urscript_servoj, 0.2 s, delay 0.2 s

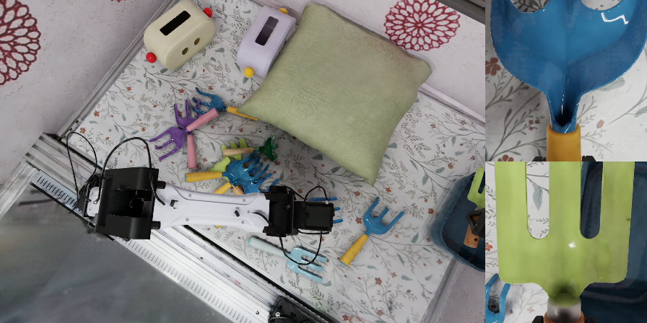R joints -23 116 108 -66 -8 -26, 428 -455 166, 31 2 -95, 8 -100 0, 22. L joints -61 125 97 -50 -1 -7, 225 -101 50, 13 -17 -98, -81 -58 0, 22. Camera 159 -10 756, 17 11 -98, 53 -85 0
servoj([-0.3944, 2.0321, 1.8768, -1.1470, -0.1373, -0.4454]) # right
rq_move(190) # right
servoj([-1.0703, 2.1865, 1.6845, -0.8692, -0.0191, -0.1307]) # left
rq_move(191) # left

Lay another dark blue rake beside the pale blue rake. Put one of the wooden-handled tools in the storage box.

servoj([-0.4803, 2.2414, 1.8600, -0.8845, -0.1116, -0.3704]) # right
rq_move(255) # right
servoj([-1.0767, 2.2322, 1.6330, -0.7964, -0.0156, -0.1358]) # left
rq_move(255) # left
